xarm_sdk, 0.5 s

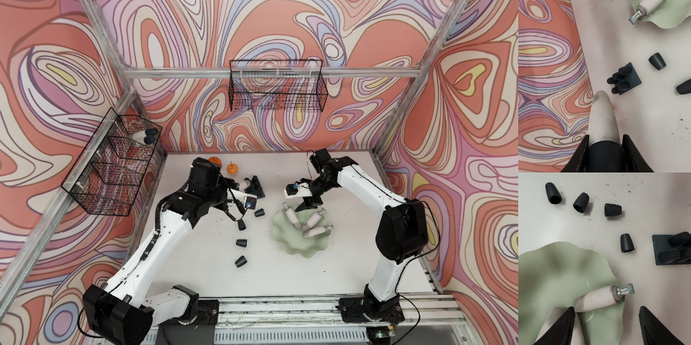R 331 -73 162, -6 61 -79, 96 24 12, 60. L 324 144 269, 64 -41 -65, -62 22 -75, 31. Camera -119 65 896, 63 0 -78, -1 -100 -1
right.set_servo_cartesian([330.9, -73.3, 161.5, 171.6, -36.7, 109.1])
right.set_gripper_position(531)
left.set_servo_cartesian([323.6, 143.8, 268.6, -130.7, -6.6, -116.9])
left.set_gripper_position(274)

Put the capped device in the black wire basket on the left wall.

right.set_servo_cartesian([286.8, -137.1, 153.7, 171.1, 2.8, 90.2])
right.set_gripper_position(539)
left.set_servo_cartesian([325.5, 255.2, 328.9, -132.6, -31.9, -62.3])
left.set_gripper_position(0)
